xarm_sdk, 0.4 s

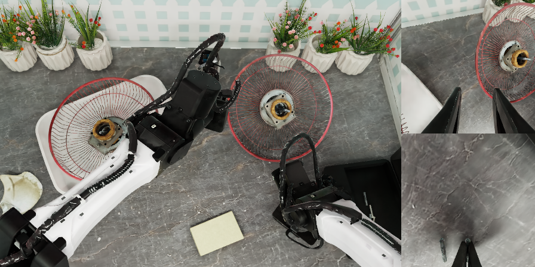R 249 -240 14, 13 -12 -98, -66 -76 0, 3. L 475 -51 201, 71 -37 -60, -39 -92 12, 32. Camera 72 1 867, 43 -3 -90, -2 -100 2
right.set_servo_cartesian([249.3, -239.6, 13.8, 179.8, -10.1, -40.9])
right.set_gripper_position(29)
left.set_servo_cartesian([475.1, -50.8, 201.4, 169.0, -52.6, -14.2])
left.set_gripper_position(301)

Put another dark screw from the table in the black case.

right.set_servo_cartesian([246.0, -240.5, 36.5, 179.3, -9.9, -40.5])
right.set_gripper_position(0)
left.set_servo_cartesian([475.1, -50.9, 201.7, 168.9, -52.7, -14.1])
left.set_gripper_position(305)
